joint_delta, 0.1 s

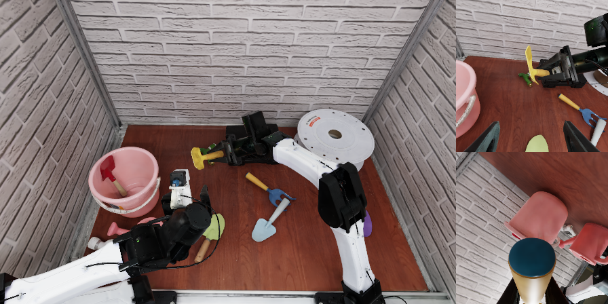R joints 33 127 109 -22 -51 106, 413 113 197, -2 91 -41, -76 -28 -58, 22. L joints -63 48 46 -31 -55 -36, 228 157 283, 94 -7 -32, -2 -99 14, 66. Camera -124 69 885, 63 -1 -78, 0 -100 2

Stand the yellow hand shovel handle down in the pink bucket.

R504500510534487511478 L401655599368252161501
